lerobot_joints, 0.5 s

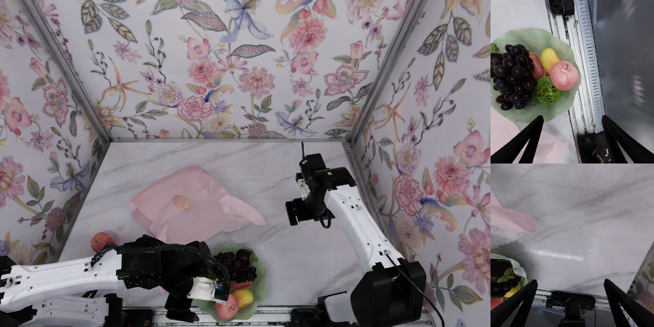R joints 11 80 73 -75 1 0, 254 -254 171, 15 2 -99, 18 -98 1, 92. L joints -75 70 59 -61 13 23, 31 48 152, -13 -34 -93, -98 18 8, 82. Camera -127 -62 884, 64 -1 -77, 0 -100 1
{"right_j1.pos": 11.1, "right_j2.pos": 79.9, "right_j3.pos": 73.2, "right_j4.pos": -75.1, "right_j5.pos": 0.7, "right_j6.pos": 0.5, "right_grip.pos": 98, "left_j1.pos": -74.8, "left_j2.pos": 70.5, "left_j3.pos": 59.4, "left_j4.pos": -61.4, "left_j5.pos": 12.9, "left_j6.pos": 23.1, "left_grip.pos": 87}

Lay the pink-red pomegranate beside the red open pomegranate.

{"right_j1.pos": 11.1, "right_j2.pos": 79.9, "right_j3.pos": 73.2, "right_j4.pos": -75.1, "right_j5.pos": 0.7, "right_j6.pos": 0.5, "right_grip.pos": 98, "left_j1.pos": -76.0, "left_j2.pos": 72.7, "left_j3.pos": 59.1, "left_j4.pos": -54.9, "left_j5.pos": 10.1, "left_j6.pos": 22.6, "left_grip.pos": 88}
